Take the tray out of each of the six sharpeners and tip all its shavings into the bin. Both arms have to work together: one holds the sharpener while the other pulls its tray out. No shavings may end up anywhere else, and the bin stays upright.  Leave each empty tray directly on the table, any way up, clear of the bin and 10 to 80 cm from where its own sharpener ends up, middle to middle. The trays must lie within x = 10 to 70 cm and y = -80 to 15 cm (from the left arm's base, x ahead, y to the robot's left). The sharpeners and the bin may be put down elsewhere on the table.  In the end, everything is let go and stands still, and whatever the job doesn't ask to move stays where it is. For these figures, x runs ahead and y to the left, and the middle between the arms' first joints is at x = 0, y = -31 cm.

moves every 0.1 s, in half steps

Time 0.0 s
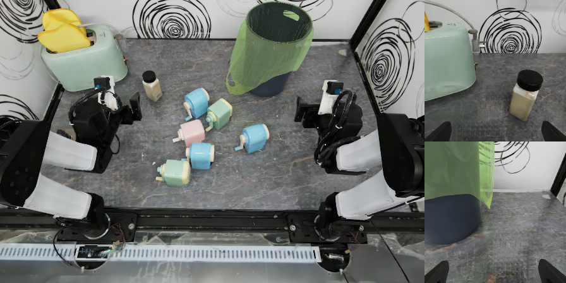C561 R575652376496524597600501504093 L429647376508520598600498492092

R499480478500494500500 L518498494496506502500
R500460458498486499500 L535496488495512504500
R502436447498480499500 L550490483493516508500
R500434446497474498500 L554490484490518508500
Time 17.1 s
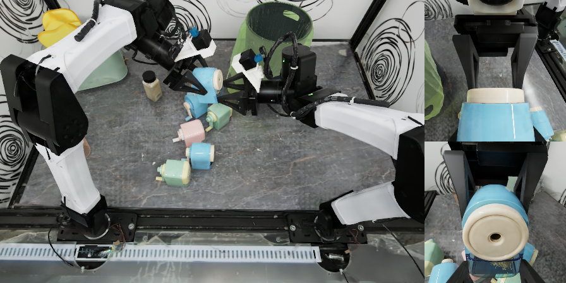C561 R501624357406526521522502598053 L494618359578558478475497403057

R500498500500500500495
R500500500500500500495
R500500500500500500507
hold
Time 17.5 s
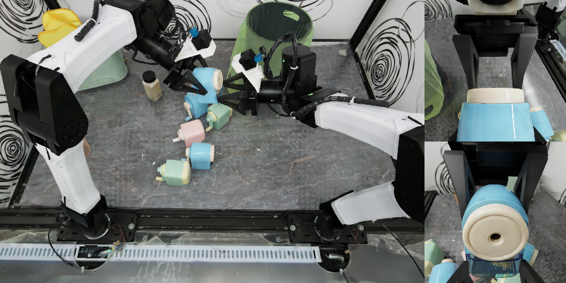C561 R501624357406526521522502598053 L494618359578558478475497403057

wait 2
R508494495
R515488490499502497500
R527482486500504496500
R537478481500504496500
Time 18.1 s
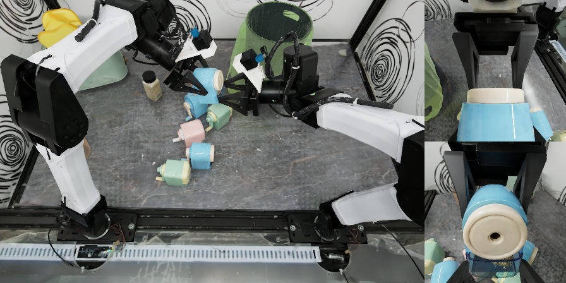C561 R502624357406527521523502597053 L495618358578558477474497403057

R546478481
R550478483 L496502502
R553480483 L496502502
R553482483 L495504501
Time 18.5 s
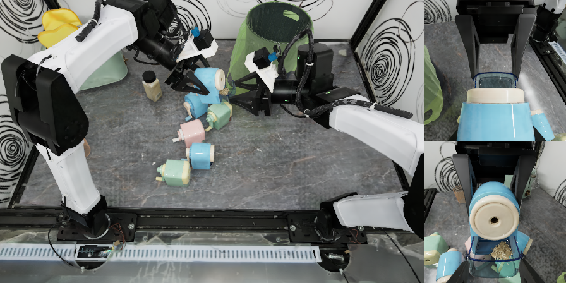C561 R509621355407529523525502597053 L496618358579557477473498404057

R555480482 L495504501
R559482480 L495504501
R569472486500500500500 L493504500
R578462491499502502500 L494502499
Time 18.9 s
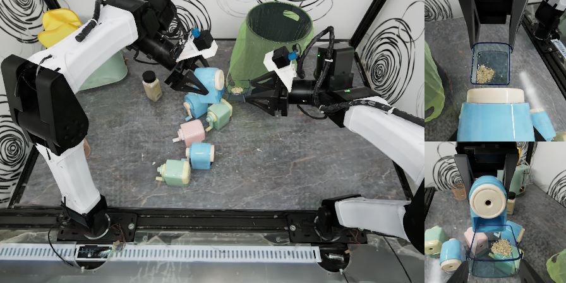C561 R520620355408530526528504596053 L495618359578559478474498403057

R560442509493504503500 L488504500497498501490
R541424525492506505500 L480506502499496502490
R527418537489508507500 L473510502499494502490
R517448526489506507500 L479506499
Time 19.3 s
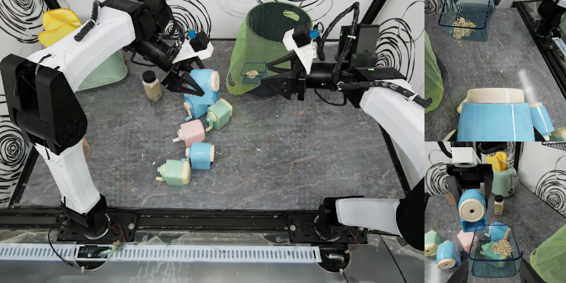C561 R528610361410530531534505594053 L492621360577560479478494403057

R519456530482510506500 L472502500503494499490
R520450536480514506500 L464498502507492500490
R527432556480518506500 L453502504507488500490
R522446541485516505500 L465496507510492499490
